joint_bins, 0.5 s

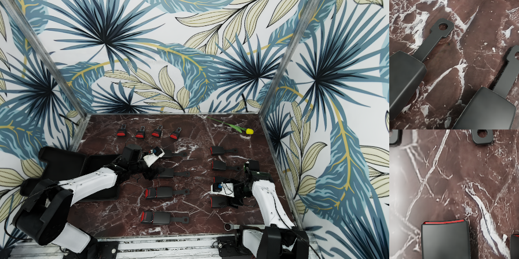R joints -9 67 39 -61 -37 -96, 179 -230 88, 9 58 -81, 100 -7 6, 66. L joints -28 93 48 1 20 21, 339 57 86, 42 -62 -66, -84 -54 -2, 72. Camera -74 -72 894, 61 -6 -79, -4 -100 4

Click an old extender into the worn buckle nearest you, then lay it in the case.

101 152 132 131 144 94 183 125 161 157 148 103 100 197
